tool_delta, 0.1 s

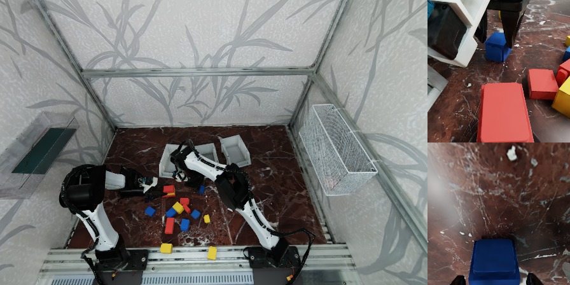R -81 848 409, 17 98 -5, 31 0 95, 45. L -245 845 388, 95 28 11, 11 0 -99, 31. Camera 886, -1 78 63, 100 1 0

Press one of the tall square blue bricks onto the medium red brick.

R500499510501498500499 L500500500500500500469
